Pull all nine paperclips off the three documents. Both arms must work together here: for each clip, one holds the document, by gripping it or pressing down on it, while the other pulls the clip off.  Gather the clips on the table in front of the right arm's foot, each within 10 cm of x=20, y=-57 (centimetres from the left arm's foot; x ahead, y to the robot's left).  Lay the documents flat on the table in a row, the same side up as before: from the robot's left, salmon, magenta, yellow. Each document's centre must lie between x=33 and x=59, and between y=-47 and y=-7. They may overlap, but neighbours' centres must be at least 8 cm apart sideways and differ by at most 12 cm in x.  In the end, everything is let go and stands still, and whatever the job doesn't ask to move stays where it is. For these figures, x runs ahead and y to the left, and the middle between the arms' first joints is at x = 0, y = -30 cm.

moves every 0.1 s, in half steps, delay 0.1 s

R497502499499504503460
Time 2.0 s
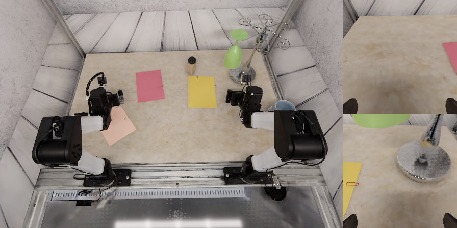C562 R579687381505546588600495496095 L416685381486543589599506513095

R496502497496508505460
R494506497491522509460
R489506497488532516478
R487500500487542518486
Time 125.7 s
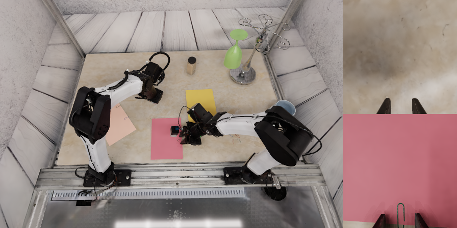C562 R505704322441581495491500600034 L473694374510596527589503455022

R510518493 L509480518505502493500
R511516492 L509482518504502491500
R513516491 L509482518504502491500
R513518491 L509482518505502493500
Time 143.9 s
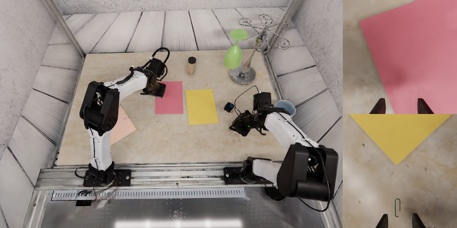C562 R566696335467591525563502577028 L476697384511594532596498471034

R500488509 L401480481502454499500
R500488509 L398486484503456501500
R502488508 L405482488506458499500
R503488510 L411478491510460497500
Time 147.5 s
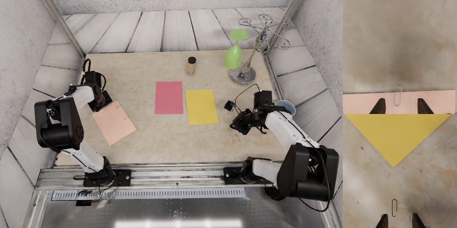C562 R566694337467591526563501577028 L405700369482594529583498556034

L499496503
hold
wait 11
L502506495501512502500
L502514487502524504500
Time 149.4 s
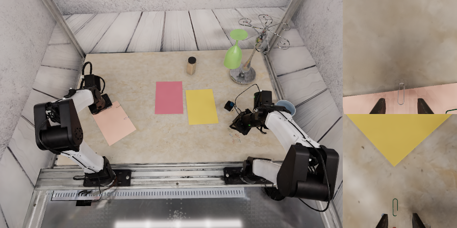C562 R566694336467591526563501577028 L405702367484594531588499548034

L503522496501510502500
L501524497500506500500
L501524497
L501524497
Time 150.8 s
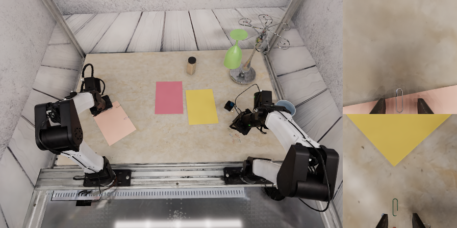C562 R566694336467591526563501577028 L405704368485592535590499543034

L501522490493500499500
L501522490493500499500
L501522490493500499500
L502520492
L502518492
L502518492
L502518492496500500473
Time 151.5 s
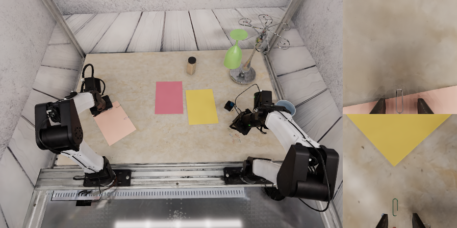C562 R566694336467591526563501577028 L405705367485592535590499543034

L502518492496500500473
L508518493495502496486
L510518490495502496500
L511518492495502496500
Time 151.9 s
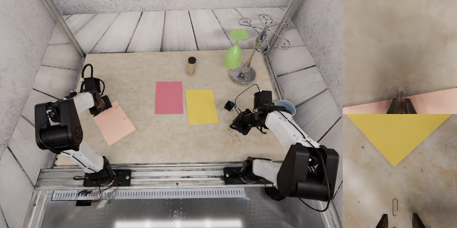C562 R566694336467591526563501577028 L404705367482592535590501544007

L511518492495502496500
L512508493495502496506
L512496493495502496500
L512472498495504496500
L512446501495504496500
L517434502495508496500
L523428506501512497500
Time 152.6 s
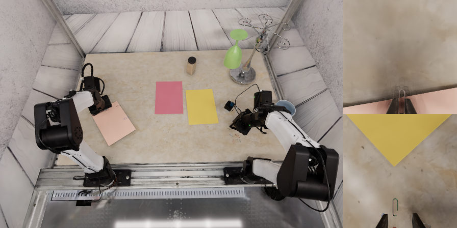C562 R566694336467591526563501577028 L404703367484593532590500543007

L552444495502518499500
L577462486502522499500
L570474487500520500500
L571484480500516500500
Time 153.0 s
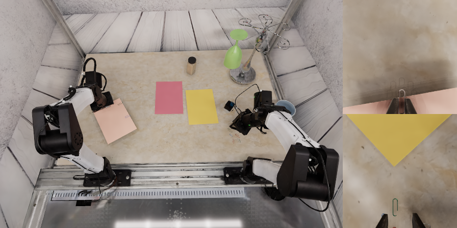C562 R566694336467591526563501577028 L411697368487593534594500535007

L574490476500514500500
L574490474500512500500
L582486476502512499500
L579484478504510500500
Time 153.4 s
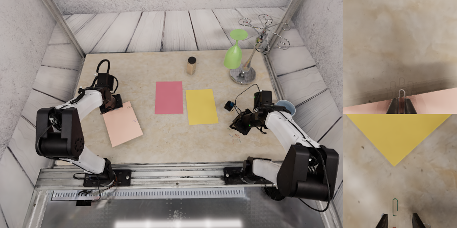C562 R566694336467591526563501577028 L424697365491594533597500525007

L574486478504510500500
L576486477503510501500
L577486479503508501500
L573486479504508500500
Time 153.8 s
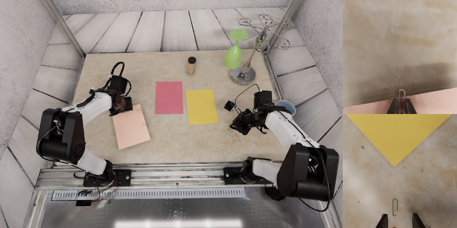C562 R566694336467591526563501577028 L437697362495594534599500515007

L575486480504508500500
L575488480504508500500
L574488481503508501500
L575488482503508501500
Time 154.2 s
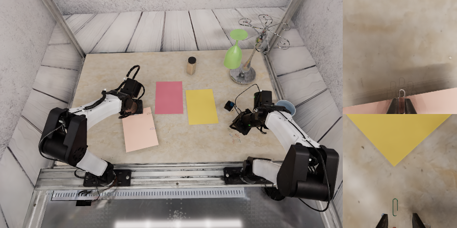C562 R566694336467591526563501577028 L450697358498594535600500506007

L577488486503508501500
L574488490504508503500
L578488490503508501500
L580488489503508501500
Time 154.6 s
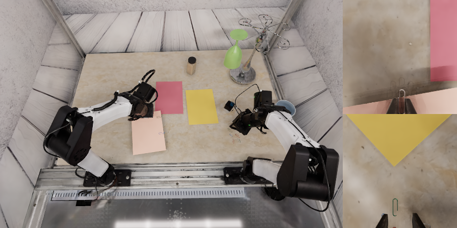C562 R566694336467591526563501577028 L463697355501594535600500497007

L576488489503508501500
L579490487503508501500
L575492487503508501500
L569492490503508501500
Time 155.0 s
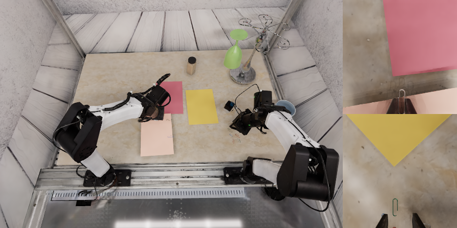C562 R566694336467591526563501577028 L476698352504594535599500489007

L545492494
L533498498504500503500
L527504499504500503500
L530508500
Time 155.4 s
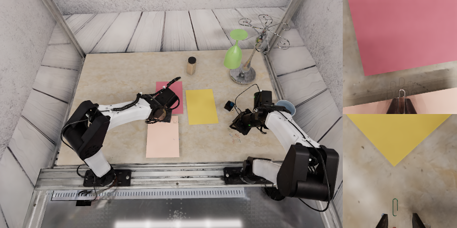C562 R566694336467591526563501577028 L483699351505594535599500484007

L528502501
L522500506505498497500
L517500511507498496500
L513502511507498496500
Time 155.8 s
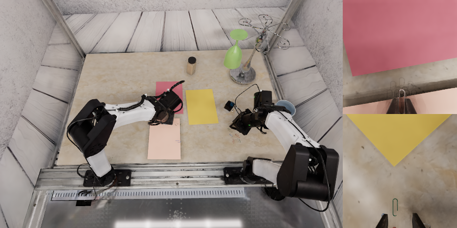C562 R566694336467591526563501577028 L485702349504594534599501483007

L511508508506498499500
L506512503
L503514501
L501514497
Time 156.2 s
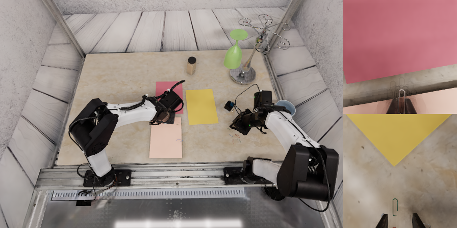C562 R566694336467591526563501577028 L487703351506593535599500483007

L502508499
L502504499
hold
hold
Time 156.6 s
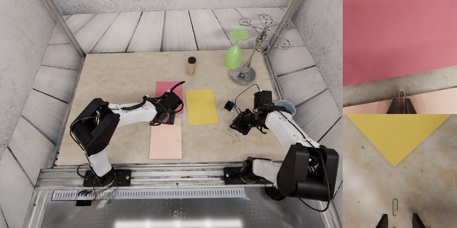C562 R566694336467591526563501577028 L487704351506593535599500483007

hold
hold
hold
hold
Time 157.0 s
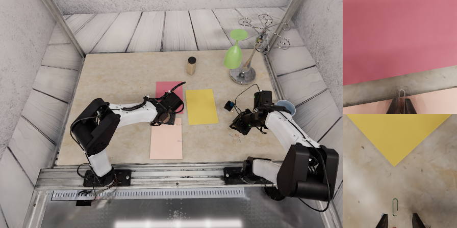C562 R566694336467591526563501577028 L487704351505593536599501484007

hold
hold
hold
hold
R483500502501494502505 L499502498499500498516
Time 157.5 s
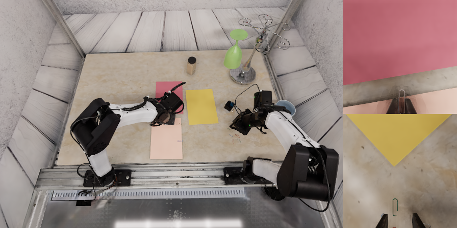C562 R566694336467591526563501577028 L487704351505593537599501484007

R468500504502488504505 L499500498499500498516
R442500506504480507500 L500490500500500500511
R418498508505472509500 L502480499
R414496510504472512500 L502474499
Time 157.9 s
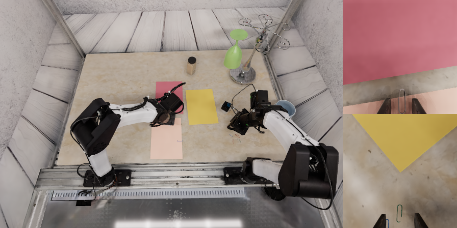C562 R562695336465591524557501582033 L487704350505593537599501484022

R412494513505472513500 L499458498499500498500
R409492517506472515500 L499444498
R403490518506470515500 L502430499499498494500
R399490516507470517500 L498430492498494488500
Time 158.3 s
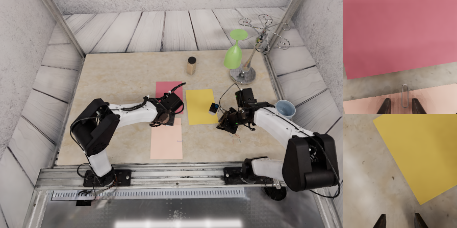C562 R549695337458589517542503591033 L486703349502594535599503484022

R398490517507470517500 L491442482495490482500
R399490516507470517500 L484456470491486480500
R397490515507468517500 L475474459487482475500
R397490515507468517500 L467484452483478473500
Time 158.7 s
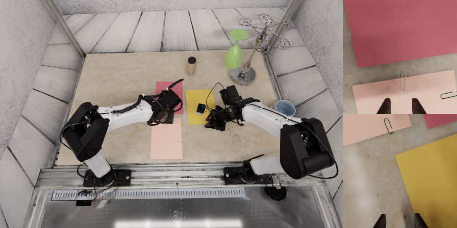C562 R534695339450586510525503597033 L485697347507594534599497488022

R396490513505468518500 L464486451482476471500
R397498510504470516500 L473488458483478468485
R398504509503472514500 L482492462486480469485
R410508505505476513500 L488496470489482472493
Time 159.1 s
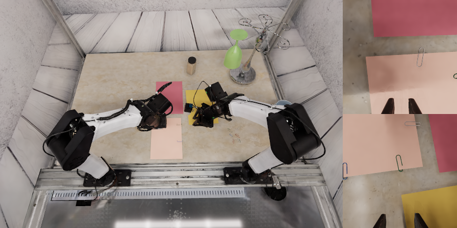C562 R519696341445583503510503599033 L478697339513595527599487500010

R425514504504484512500 L496512480492486477500
R436516503503490510500 L504522491496490480500
R454510502502494508500 L507526501499494482500
R467502502501498506500 L513524507501496486500
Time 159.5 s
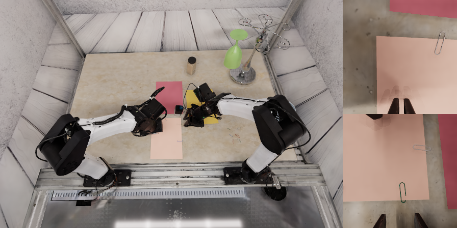C562 R509699342442582499501502600033 L475702334517596523598481508004

R480494501 L512522509501498488500
R485494501 L509520509500498491500
R486496499 L503524501497498495500
R487496498 L498528496496498497500
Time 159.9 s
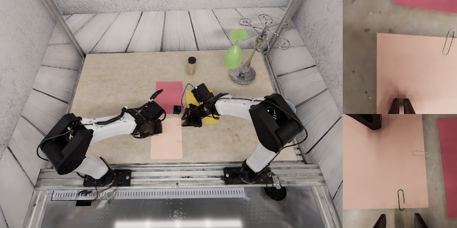C562 R508699342442581500501501600033 L475705334519595523597479509004

R487496498 L497530495495498498500
R487498498 L493532492493500499500
R486496496 L489536488489500501500
R486498496 L487540484488500504500
R486498496 L485542481488500504500
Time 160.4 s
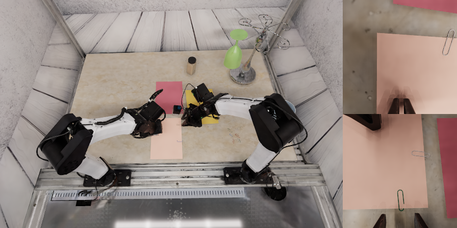C562 R508699343441581500501501600033 L475705334519595523597478509004

R488498495 L481544478487500505500
R488498495 L480546475486500508500
R488498495 L480546476486500508500
R488498495 L480544476486500508500
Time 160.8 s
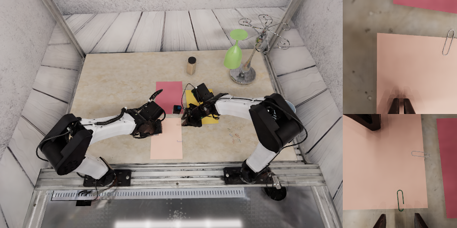C562 R508699343441581500501501600033 L475705334519595524597478509004

R488498495 L480542476487500505500
R489498497 L481540478487500505500
R492498498 L480540476487500505500
R496500497 L480542476486500508500
L480542476486500508500
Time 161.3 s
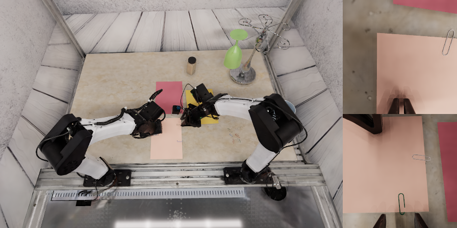C562 R507699342441581500501501600033 L475705334520595524597478509004

L480542476486500508500
L481540478487500505500
R495510498498492501500 L481540478487500505500
R490522499498486501500 L480540476488500507500
R490528499498486501500 L480542476486500508500
R494526497501486502500 L480542476486500508500
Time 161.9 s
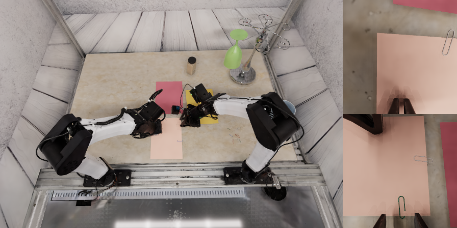C562 R506701342440580497499503600033 L475705334520595524597478509004

R496518497503488501500 L480542476486500508500
R497510499504492503500 L481540478487500505500
R499512498503494501500 L481540478487500505500
R501514497 L480540476488500507500
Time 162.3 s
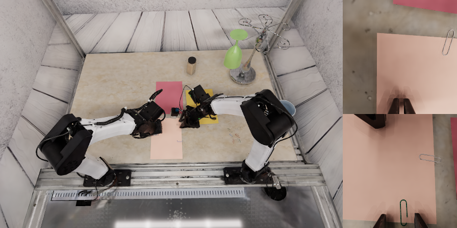C562 R505704342440580495495503600033 L475705334520595524597478509004

R503520496 L480542476486500508500
R505524493 L480542476486500508500
R506520490 L480542476486500508500
R509520488 L481540478487500505500
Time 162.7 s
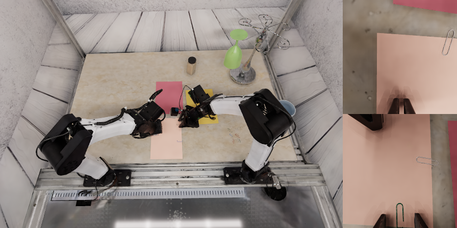C562 R504704343439579495494501600033 L475705334520595524597478509004

R511520487 L481540478487500505500
R511520487 L480540476488500507500
R511520487 L480542476486500508500
R511520487 L480542476486500508500
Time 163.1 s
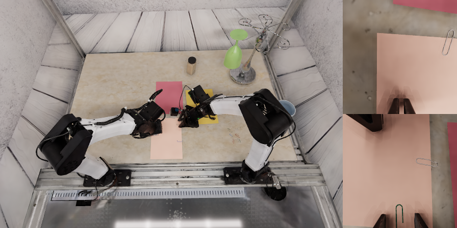C562 R504704343439579496494501600033 L475705334520595524597478509004

R512518489 L480542476486500508500
R512518489 L480540476487500505500
R512520489497498495473 L481540478487500505500
R512520489497498495473 L480540476486500508500
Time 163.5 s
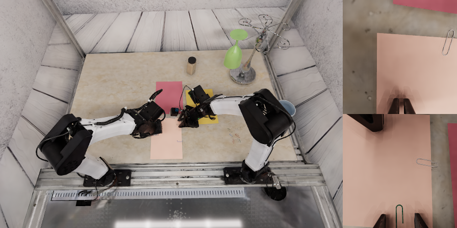C562 R504704343438578495493501600026 L475705334520595524597478509004

R514520492499500494486 L480542476486500508500
R515520490498500492500 L480540476486500508500
R515520490496500493500 L481540478486500508500
R515520490496500493500 L481540478485500506500
R513514491496500493506 L481540478485500506500
R510508493496500493500 L480540476486500508500
R507496496496500493500 L481540478488500507500
R504484500498500492500 L480540476486500508500
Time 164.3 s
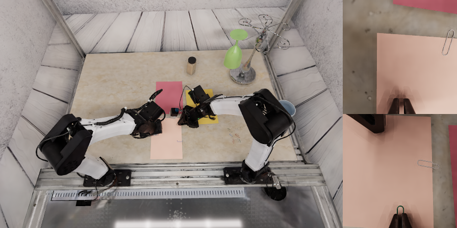C562 R503704343438578495493501600006 L475705334520595524597478509004

R510478501498500492500 L480540476486500508500
R510472501 L480540476486500508500
R517468502 L480540476486500508500
R522466502 L480540476486500508500
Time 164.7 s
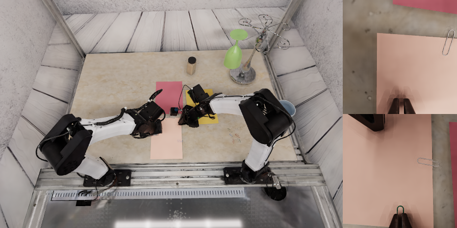C562 R504704343440580494493502600006 L475705334520595524597478509004

R524462503 L480540476486500508500
R526458502 L480540476486500508500
R523454506 L480540476486500508500
R523458506 L480540476486500508500
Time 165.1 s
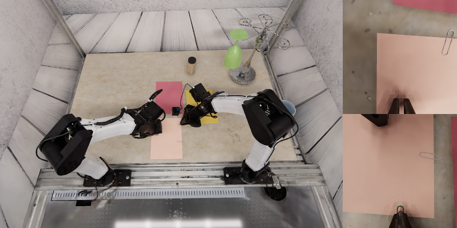C562 R507702342442581493493503600006 L475705334520595524597478509004

R528460505 L480540476486500508500
R531458506 L480540476486500508500
R540454503502502504500 L480540476486500508500
R546450500502504504500 L480540476486500508500
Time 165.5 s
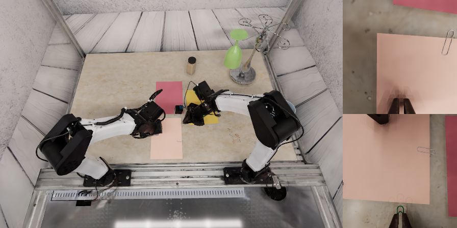C562 R510699343441581493493503600006 L475705334520595524597478509004

R562458485501516497500 L480540476486500508500
R575470466499526494500 L480540476486500508500
R586488449494536489500 L480540476486500508500
R593500450491546484500 L480540476486500508500
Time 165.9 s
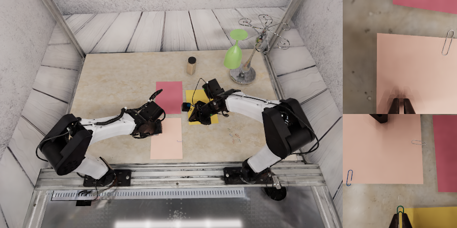C562 R518693341440580499500501600006 L475705334520595524597478509004

R576504468492540486500 L480540476486500508500
R577506470493542483500 L480540476486500508500
R582508467492546481500 L480540476486500508500
R573508467493540483500 L480540476486500508500
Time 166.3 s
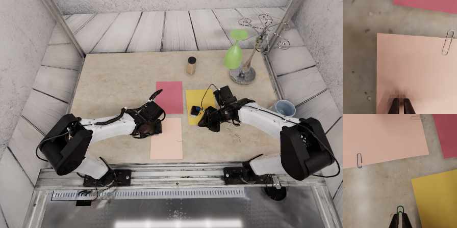C562 R528693335444582508518503598006 L475705334520595524597478509004

R579508464493544483500 L480540476486500508500
R585510463492548481500 L480540476486500508500
R577514465491542484500 L480540476486500508500
R581512461491544482500 L480540476486500508500
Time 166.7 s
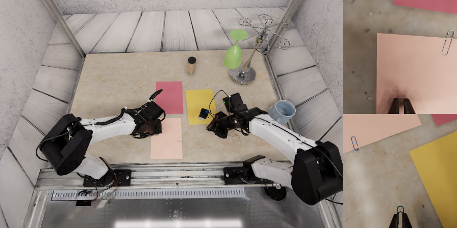C562 R538692330451585518537502593006 L475705334520595524597478509004

R582516458491544482500 L480540476486500508500
R574518460489538483500 L480540476486500508500
R569526463490532485500 L480540476486500508500
R562532467491528487500 L480540476486500508500
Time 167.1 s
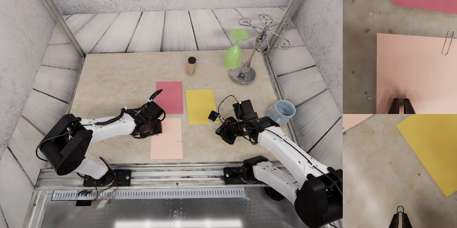C562 R547692326458587525553501585006 L475705334520595524597478509004

R559536466491524487500 L480540476486500508500
R542524473494516489500 L480540476486500508500
R533524480495510491500 L480540476486500508500
R527528483496506493500 L480540476486500508500
